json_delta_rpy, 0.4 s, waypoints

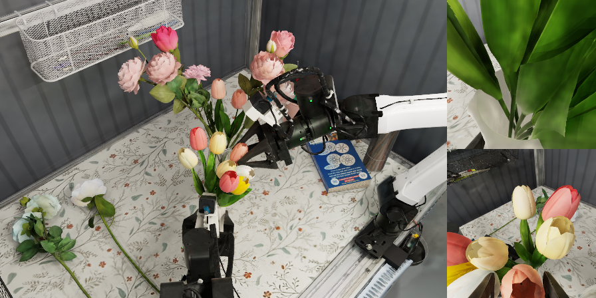R 258 -24 294, 46 83 -31, 82 -53 -20, 43. L 276 45 130, 64 -74 -22, -76 -65 1, 59. Camera -115 385 891, 50 -48 -72, -69 -72 0

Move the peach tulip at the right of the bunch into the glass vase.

{"right": {"position": {"x": 4.1, "y": 7.2, "z": 0.0}, "rotation": {"roll": 0.6, "pitch": -0.3, "yaw": -0.4}, "grip": 0.38}, "left": {"position": {"x": -0.2, "y": 0.5, "z": -0.1}, "rotation": {"roll": 0.3, "pitch": 0.2, "yaw": -0.2}, "grip": 0.60}}
